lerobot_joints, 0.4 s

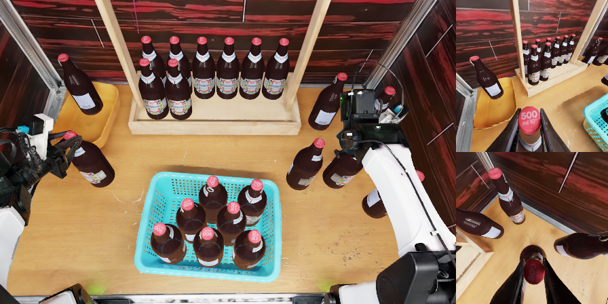R joints 1 89 80 -52 34 49, 370 -387 227, 40 -55 -73, -82 -57 -2, 28. L joints 26 74 43 7 51 19, 373 336 239, 85 -46 -27, -47 -88 1, 29. Camera -7 -12 867, 48 -4 -88, -1 -100 3
{"right_j1.pos": 1.3, "right_j2.pos": 88.9, "right_j3.pos": 79.6, "right_j4.pos": -52.2, "right_j5.pos": 34.2, "right_j6.pos": 48.7, "right_grip.pos": 30, "left_j1.pos": 25.5, "left_j2.pos": 73.9, "left_j3.pos": 43.1, "left_j4.pos": 7.0, "left_j5.pos": 51.1, "left_j6.pos": 18.6, "left_grip.pos": 30}

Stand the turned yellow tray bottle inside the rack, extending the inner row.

{"right_j1.pos": 1.3, "right_j2.pos": 89.4, "right_j3.pos": 79.3, "right_j4.pos": -53.3, "right_j5.pos": 33.2, "right_j6.pos": 48.6, "right_grip.pos": 0, "left_j1.pos": 25.5, "left_j2.pos": 73.0, "left_j3.pos": 44.1, "left_j4.pos": 6.5, "left_j5.pos": 50.7, "left_j6.pos": 18.1, "left_grip.pos": 0}
